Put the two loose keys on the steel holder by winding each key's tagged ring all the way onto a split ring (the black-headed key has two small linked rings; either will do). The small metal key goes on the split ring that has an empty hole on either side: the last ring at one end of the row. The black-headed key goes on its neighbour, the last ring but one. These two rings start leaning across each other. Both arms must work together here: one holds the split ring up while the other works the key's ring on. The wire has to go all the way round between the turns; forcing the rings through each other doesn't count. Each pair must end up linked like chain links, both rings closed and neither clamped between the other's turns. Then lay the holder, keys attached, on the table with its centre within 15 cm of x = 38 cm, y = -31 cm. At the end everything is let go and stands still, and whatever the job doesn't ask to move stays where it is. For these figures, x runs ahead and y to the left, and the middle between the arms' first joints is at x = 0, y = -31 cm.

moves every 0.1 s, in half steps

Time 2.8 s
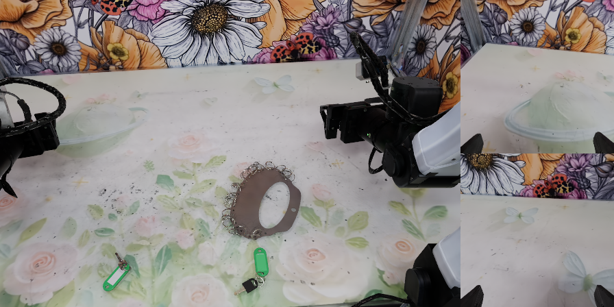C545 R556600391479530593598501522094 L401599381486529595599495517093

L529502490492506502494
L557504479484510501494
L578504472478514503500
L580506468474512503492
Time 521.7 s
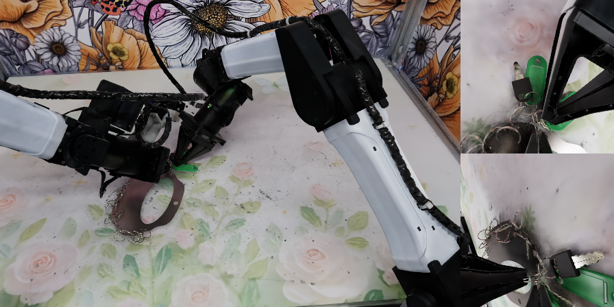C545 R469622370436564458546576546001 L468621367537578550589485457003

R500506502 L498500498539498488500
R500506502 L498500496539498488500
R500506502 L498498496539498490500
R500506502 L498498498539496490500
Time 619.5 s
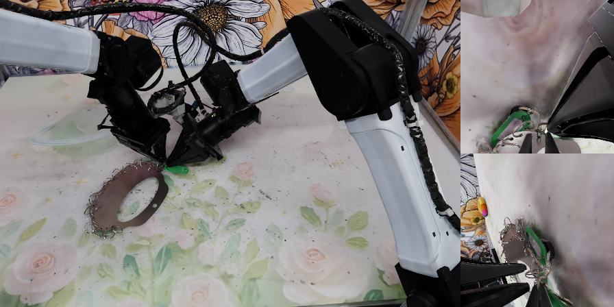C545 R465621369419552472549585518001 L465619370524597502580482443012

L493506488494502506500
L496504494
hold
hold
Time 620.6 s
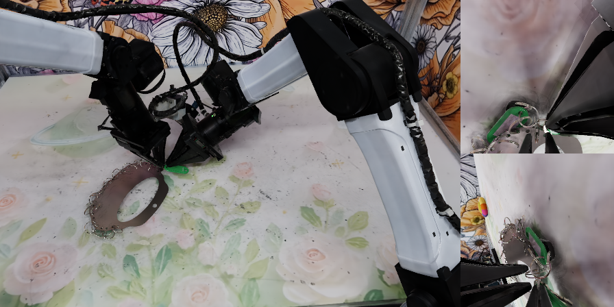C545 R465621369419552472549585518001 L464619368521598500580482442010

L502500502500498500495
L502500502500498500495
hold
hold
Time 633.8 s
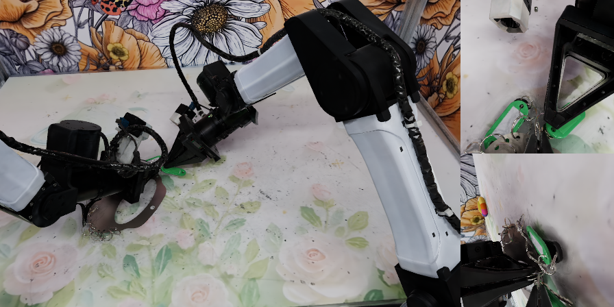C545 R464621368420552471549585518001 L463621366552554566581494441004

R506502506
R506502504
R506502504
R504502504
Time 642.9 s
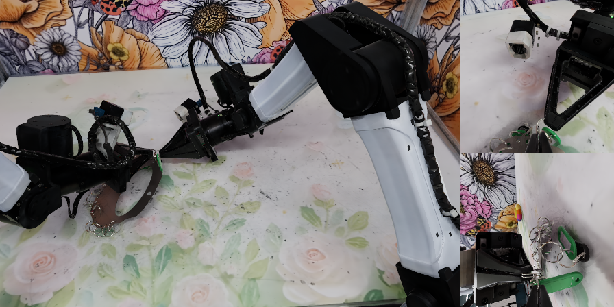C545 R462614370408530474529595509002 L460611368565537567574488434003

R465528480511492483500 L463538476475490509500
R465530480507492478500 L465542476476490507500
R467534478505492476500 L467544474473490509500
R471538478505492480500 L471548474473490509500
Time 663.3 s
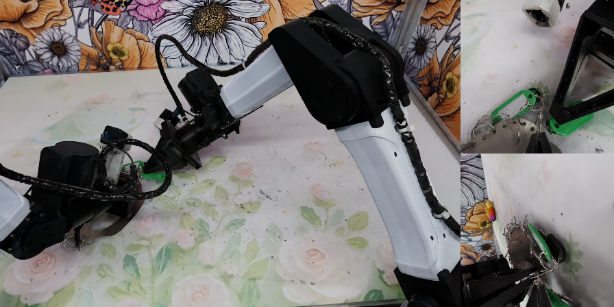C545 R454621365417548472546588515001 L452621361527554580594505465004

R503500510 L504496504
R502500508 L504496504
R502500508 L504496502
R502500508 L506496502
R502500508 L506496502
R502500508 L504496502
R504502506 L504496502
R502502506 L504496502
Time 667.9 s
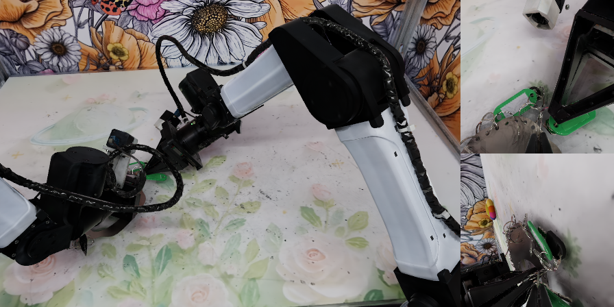C545 R455621364417548471546588513001 L453621360520553583594513469004

R499510512508504496500 L497480510508494496500
R499510512508504496500 L499480510508496496500
R499510514510504497500 L499482510508496496500
R499510512510504497500 L499482510508496496500
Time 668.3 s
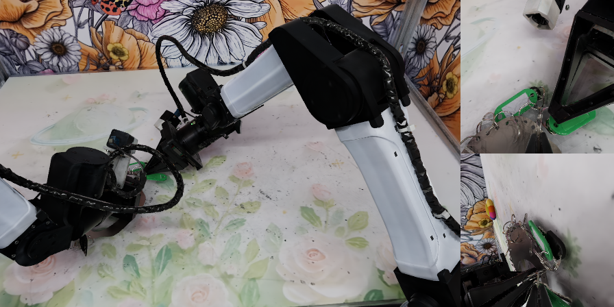C545 R455621364417548471547588513001 L453621360520552583594513469004

R499510512508504496500 L499482510506496496500
R499510512508504496500 L501482510506498496500
R499510512510504497500 L502484508506498496500
R499510512508504496500 L502484508506498496500
R499510512508504496500 L502484508506498496500
R499510512508504496500 L502484508506498496500
R499510512508504496500 L502484508506498496500
R499510512508504494500 L502484508506498496500
R499510512508504494500 L502486508506498496500
R499510512508504494500 L502486506504498496500
R499510512508504496500 L502488506
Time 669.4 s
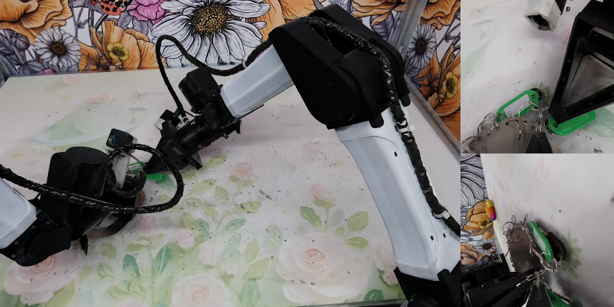C545 R455620364417548472546588514001 L453620361519552583594514470004

R499510512508504496500 L502488506
R499510510508504496500 L502488506
R499510510508504494500 L502490506
R501512510506504494500 L504490504
R502512508506504494500 L504492504
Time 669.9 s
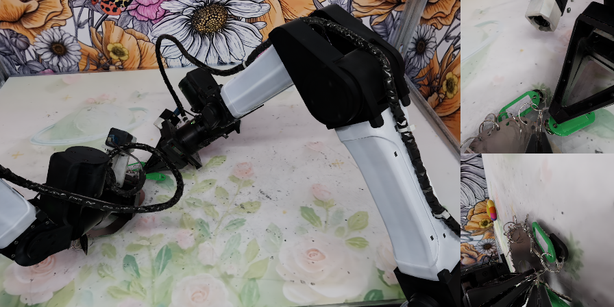C545 R454620365417548472546588514001 L453620361519551584595514471004

R501512510506504494500 L504492504
R501512510506504494500 L504494504
R501512510506504494500 L504494504
R502512508506504494500 L504494504
R501512510506504494500 L504494504
R501514510506504494500 L504494504
R501514510506504494500 L504496504
R502514508506504494500 L504496504
R501514510506504494500 L504496504
R502514508506504494500 L504496504
R502514508506504494500 L504496504
R502514508506504494500 L504496502
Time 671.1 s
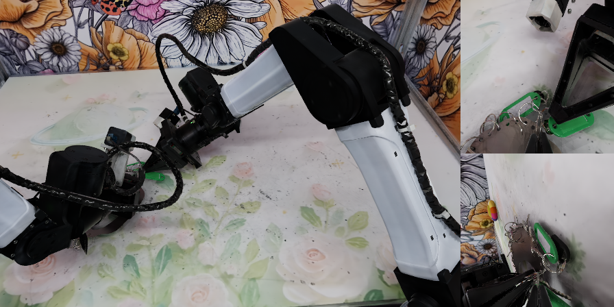C545 R454620365417548472545588515001 L453620361518551584595513471004

R502514508506504492500 L504496502
R502514508506504492500 L502496502
R502514508506504492500 L504496502
R502514506506504492500 L502496502
R502514506506504492500 L502496502
R502514506506504492500
R502514506506504492500
R502514506506504492500 L502494502
R502514506506504492500 L502492502
R502514506506504492500 L502490502
R502514506506504492500 L502486502
R502514506506504492500 L502484502
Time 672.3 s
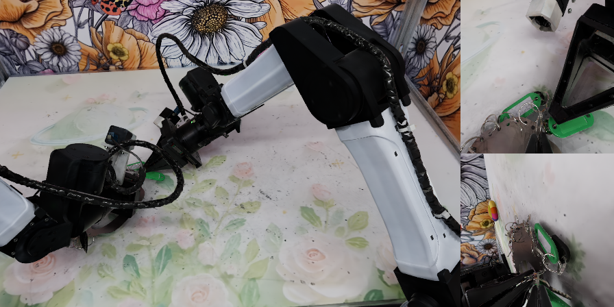C545 R454620365416547472545588514001 L453619361518552584595513471004

R502516506506504492500 L502482502
R502518506506504492500 L502484504
R502518508506506492500 L504486504
R502520508507506490500 L504488504
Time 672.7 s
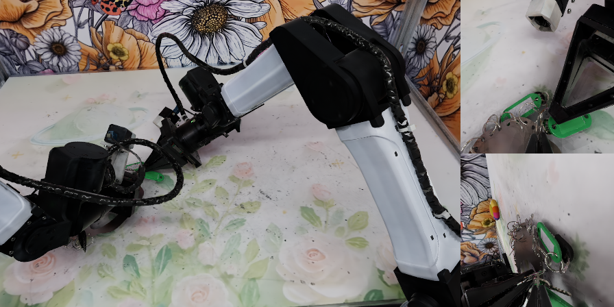C545 R454619365416547471544589515001 L452619361518552583595513471004

R502520508507506490500 L504488504
R504520508507506490500 L504488504
R502520508507506490500 L504488504
R502520508507506490500 L504488504
R504520508507506490500 L504490504
R504520508507506490500 L504490504
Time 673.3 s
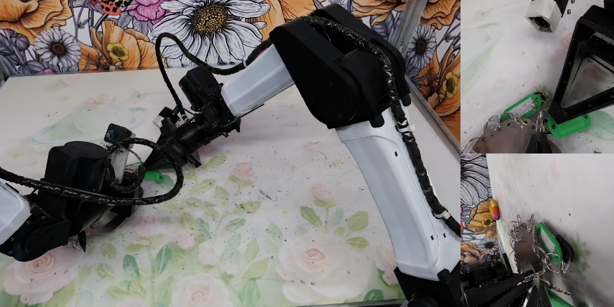C545 R454619365416546471544589515001 L453618361518552583595513471004

R504520508507506490500 L504490504
R502520506507506490500 L504492504
R500510500504502496500 L483544483487498511506
R500510500504502496500 L462626454460498530500
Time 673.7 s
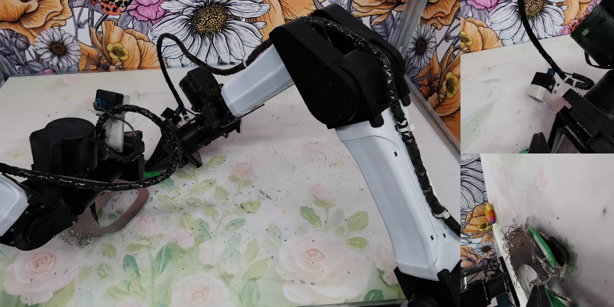C545 R455621366417549474547587514001 L458600368526529592596505472000

R500510498504500496500 L459642450452498535500
R500510498504500496500 L466616458458498530500
R500510498504500496500 L474586471467498524500
R500510498504500496500 L477570475473498521500
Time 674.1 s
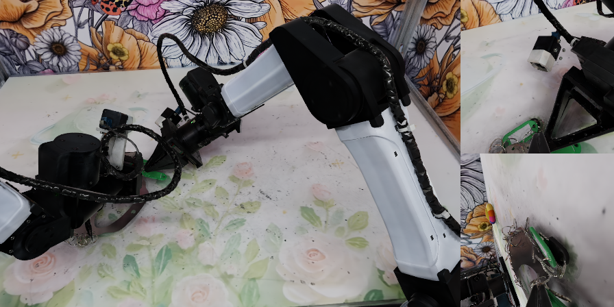C545 R455621366417549474547587514001 L456610364523540589595509471000

R500510500504500496500 L481558479477498517500
R500510500506500496500 L483546481481500515500
R498510500506500496500 L489534487485500511500
R498510500506500496500 L491526489489500509500
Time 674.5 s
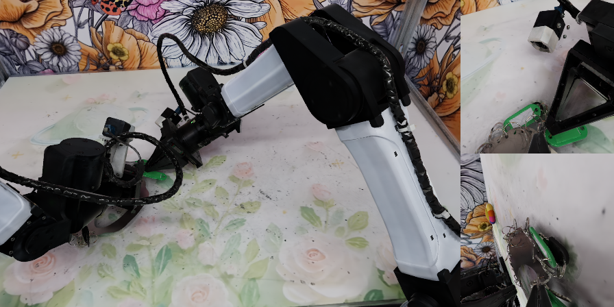C545 R455621366417549474547587514001 L454615362521546586595511471000

R500510500504500496500 L494518492492500506500
R500510500504500496500 L496510496
R500510498504500496500 L498504498
R500510498504500496500
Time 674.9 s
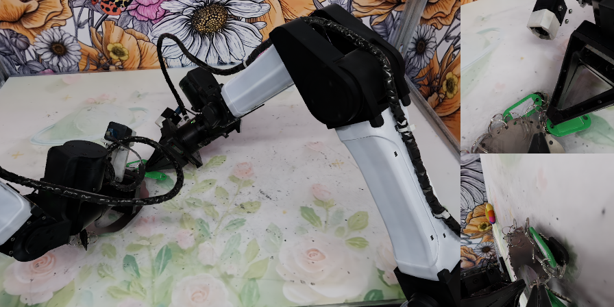C545 R455621366417549474547587514001 L453617361519550584595513471000

R500510500 L502496502
R500508500504500496500 L502494502
R500508500504500496500 L502494502
R498510498504500496500 L502494502
R500510500 L502494502
R500508500 L502494502
R500510498 L502494502
R500510498 L502494502
R500510498 L502494502
R500510498 L502494502
R500508498 L502494502
R500510498 L502494502
R500510498 L502494502
R500508498 L500496502
R500508498 L500496502
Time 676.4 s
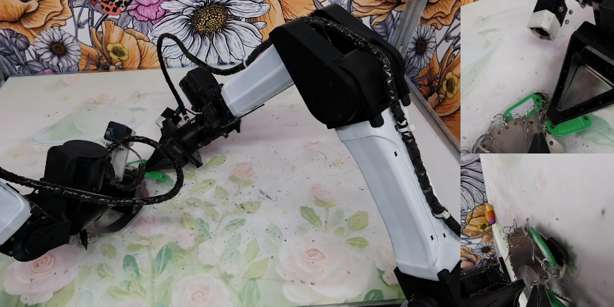C545 R455621366417549474547587514001 L453617362519550585595513471000

R500510498
R500510498
R500508498
R500508498
R498508498
R498508498
R500508498
R500508498
R500508498
R500510498
R500508498
R500508498
R500506498 L500488498
R500504498 L498476494
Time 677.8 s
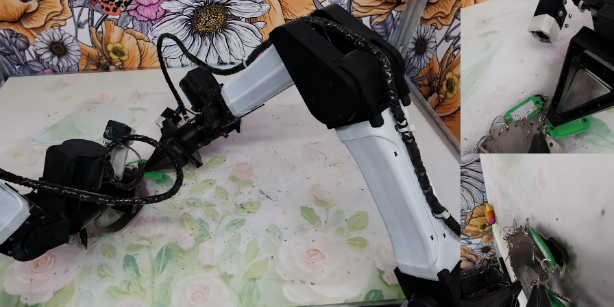C545 R455621366417549474547587514001 L454615362520548585595512471000

R506504500506502492500 L497468490
R512502503509502486500 L493474488
R518500505509504482500 L483478477492500506514
R522498507511504479500 L474476471492500508510
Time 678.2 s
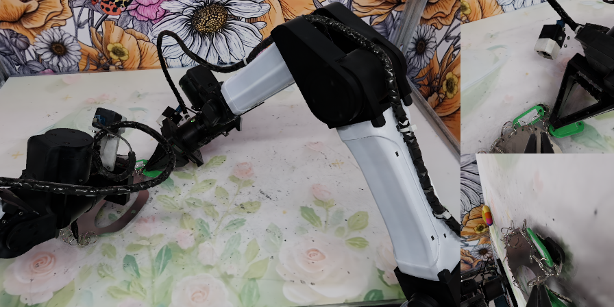C545 R455621367418553476550585515001 L453606360521545587595511471009

R539494514514498469500 L464470466492500508515
R555490519514492461500 L458476462487502509508
R571488528514488461500 L442488459471502510512
R579486526512484469500 L434496456457504512508
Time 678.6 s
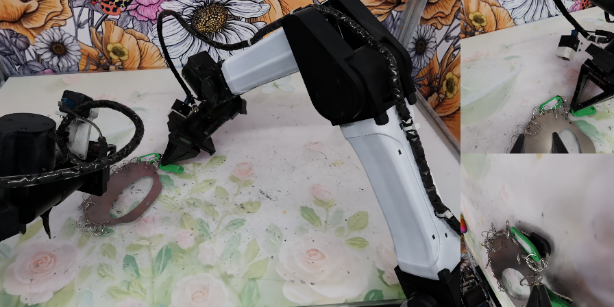C545 R464622372431570480567572519001 L445595357519543588596509475025

R551484511509484484500 L454510465459504510500
R544480504507480490500 L458514460455508510507
R538478504506478492500 L453522451447510509507
R528476506506480494500 L456512458456508506500
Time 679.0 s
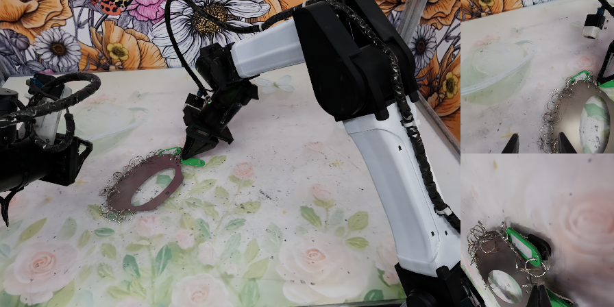C545 R473623376439577480573564523001 L438592355518555582597506475033

R535476514508482494500 L458494458460510502507
R537474518508482494500 L461500452456514502507
R527474516508482498500 L462502456460512500500
R529474518508484496500 L486508463470514500500
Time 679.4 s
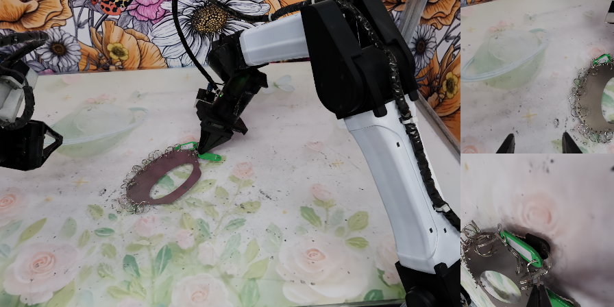C545 R482623380448583478578556528001 L427586352516565574597502477040

R525472515508484498500 L510524468476516499500
R523474517510484499500 L513526475482514499500
R511474513508486502500 L511516485488510499500
R505476512508488506500 L507510488490506499500
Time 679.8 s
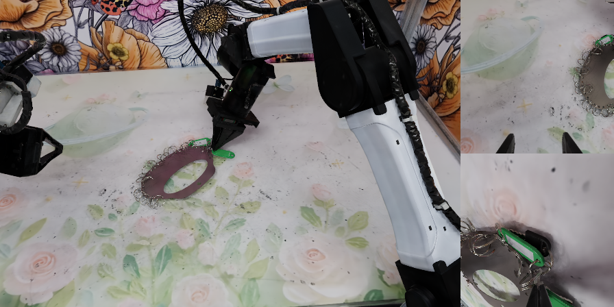C545 R489623382455587478580550532001 L428588349519570569596501473040

R497478512507488510500 L506508492492506500500
R495478512507490510500 L504504494494504500500
R489478511505492512500
R487480511505492512500
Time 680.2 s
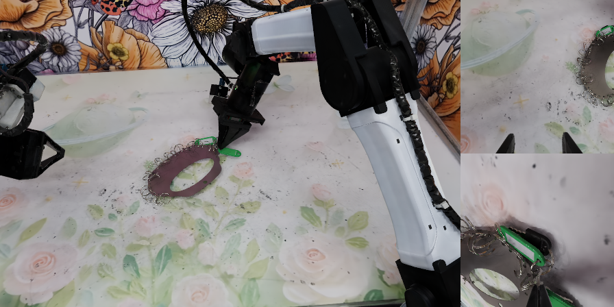C545 R492623383457587477581549534001 L429589348521572566596500470040

R487480513507492512500
R489482515507492512500
R491484516507494512500
R487484515507494512500
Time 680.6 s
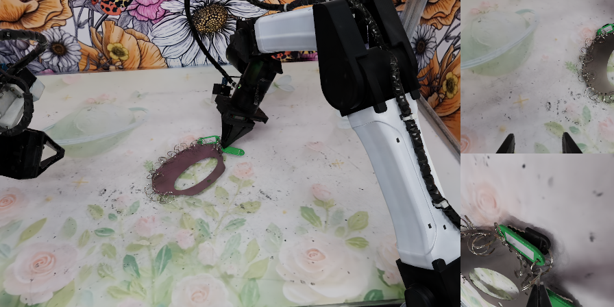C545 R494623384458587476580548535001 L429589348521572566596499470040

R483484513507494512500
R479482511507494512500
R477484511507494512500
R477484511507494512500
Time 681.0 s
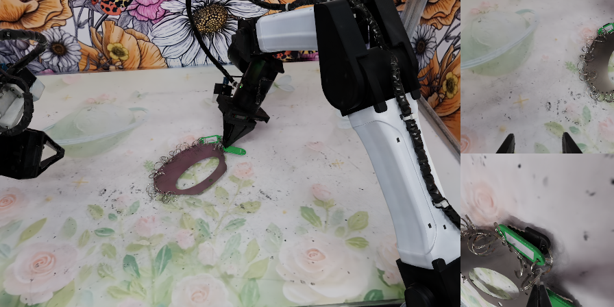C545 R494623384458587476580548535001 L429589348521572566596499470040

R477484511507496512500
R477484509507496512500
R477484509507496512500
R480484507505498512500
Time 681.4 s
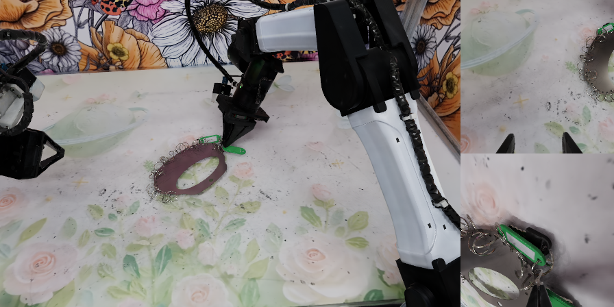C545 R494623385457587477579549537001 L429589348521572566596499470040

R482484505503498510500
R484486501502500508500
R486486499500500508500
R490486497500500506500
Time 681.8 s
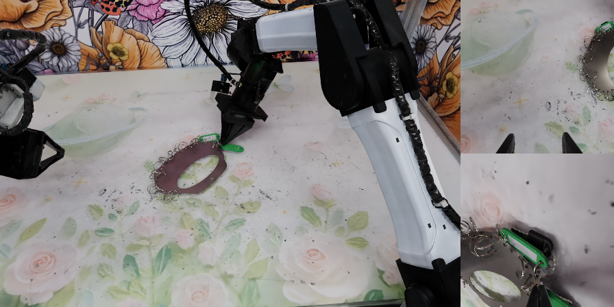C545 R493623386456587479578549538001 L429589348521572566596499470040

R492486498498500506500
R494486496
R494486498
R496488498
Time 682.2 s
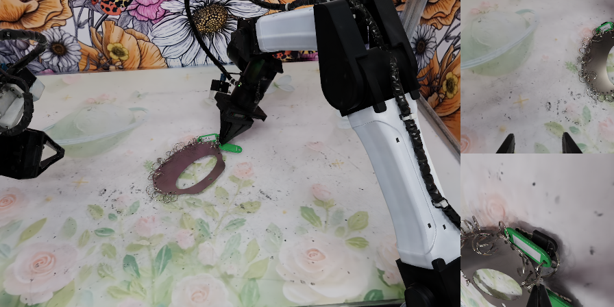C545 R492622386454586478577551538001 L429589348521572566596499470040

R498490498
R500494496
R502498496
hold
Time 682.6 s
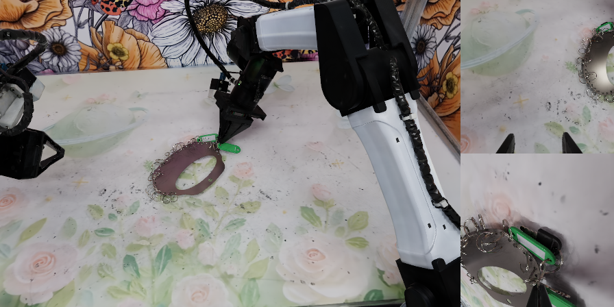C545 R492621386453586478577552538001 L429589348521572566596499470040

hold
hold
hold
hold
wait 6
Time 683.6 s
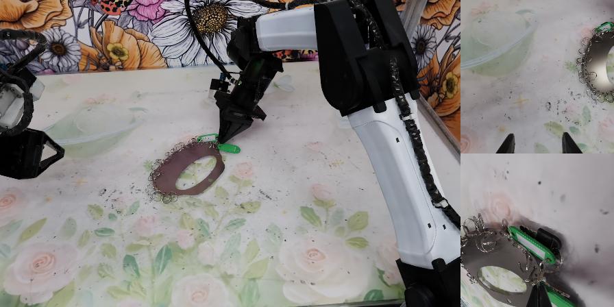C545 R492621386453586477577552538001 L429589348521572566596499470040

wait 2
R500496502
R500496502
R500496502
R500496502
R500496502
R500496502
R500496502
R500496502
R500496502502500500514
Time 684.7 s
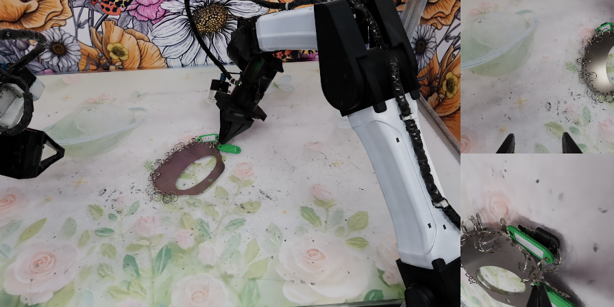C545 R492622386454586478577551538003 L429589348521572566596500470040

R500498502502500500511
R500498502502500500507
hold
hold
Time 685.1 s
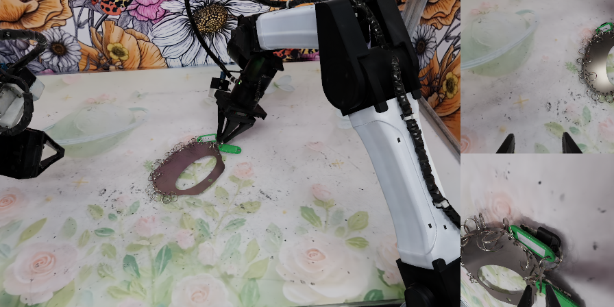C545 R492621386454586478577551538012 L429589348521572566596500470040

hold
R504496500
R508488502
R510480505
R512472505
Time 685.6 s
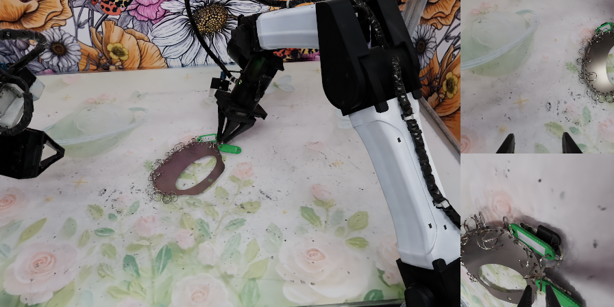C545 R493620386454586478577551538012 L429589348521572566596500470040

R518468493500500500508
R521468485500500502508
R523472475500500500505
R515484481
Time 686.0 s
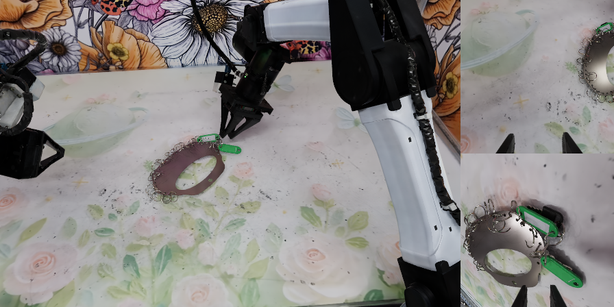C545 R495615383454586479577551538020 L429589348521572566596500470040

R513494483500498500510
R511500487500498500510
R513500485500498500506
R511494489
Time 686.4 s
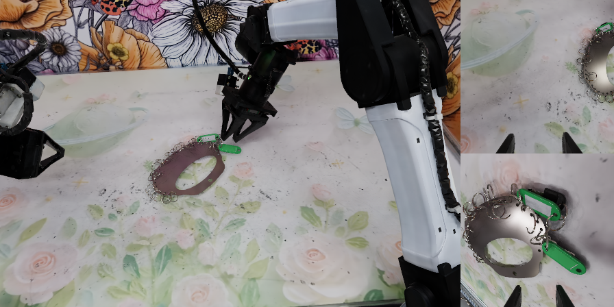C545 R497615380454586477577551537029 L429589348521572566596500470040

R511492491
R511492491
R508496494
R506498498
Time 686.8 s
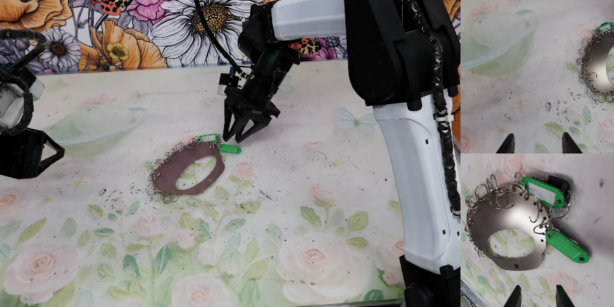C545 R498613378454586478577551538029 L429589348521572566596500470040

R504502502
R504502502
R504502502
R504502502
R504502502
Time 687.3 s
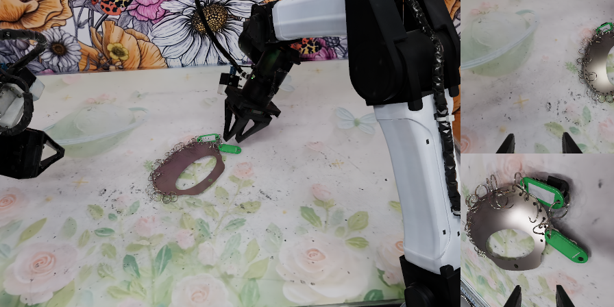C545 R498613378454586478577551538029 L429589348521572566596500470040

hold
hold
hold
hold
R510476501
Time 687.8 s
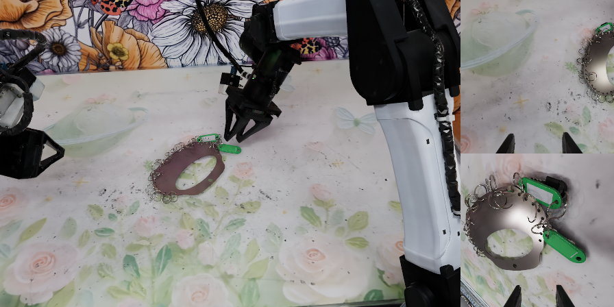C545 R498613378454586478577551539029 L429589348521572566596500470040

R520450501
R528426502498500500507
R530408504500500502507
R530404498500500500507
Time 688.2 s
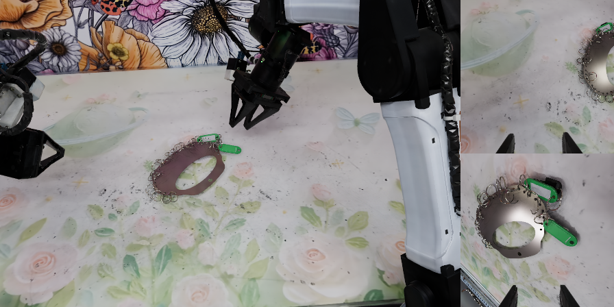C545 R502604381453586480577551539036 L429589348521572566596500470040

R531410490
R521440485
R513466485494498498500
R507488484494498498500
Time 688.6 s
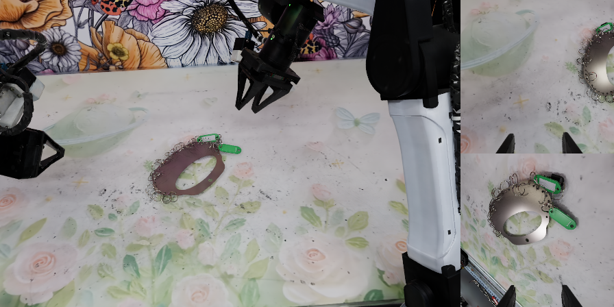C545 R505596380453586479577551538038 L429589348521572566596500470040

R503494490
R500494496
R500494498
R500494498
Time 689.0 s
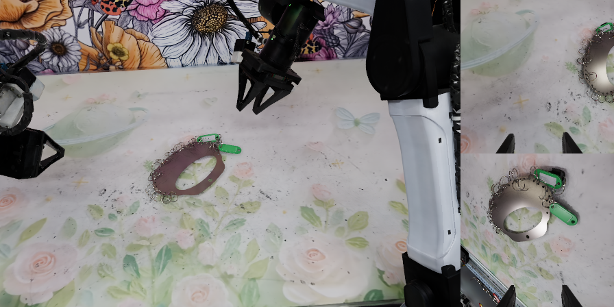C545 R506595379454586478577551538038 L429589348521572566596500470040

R498494500
hold
hold
hold
